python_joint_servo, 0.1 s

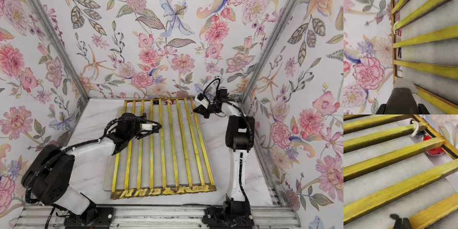R joints -3 141 116 -37 -56 -58, 557 -200 98, 31 81 -50, 93 -36 0, 0. L joints -30 91 49 17 -8 76, 415 96 174, 85 -32 -41, -44 -1 -90, 33. Camera -126 -41 842, 66 -1 -75, 0 -100 1
right.servo_j([-0.060, 2.460, 2.030, -0.654, -0.976, -1.006])
right.gripper.move(0.000)
left.servo_j([-0.515, 1.581, 0.861, 0.292, -0.132, 1.332])
left.gripper.move(0.033)

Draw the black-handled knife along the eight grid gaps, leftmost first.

right.servo_j([-0.054, 2.473, 2.018, -0.665, -0.926, -1.008])
left.servo_j([-0.516, 1.573, 0.865, 0.342, -0.112, 1.331])
left.gripper.move(0.000)
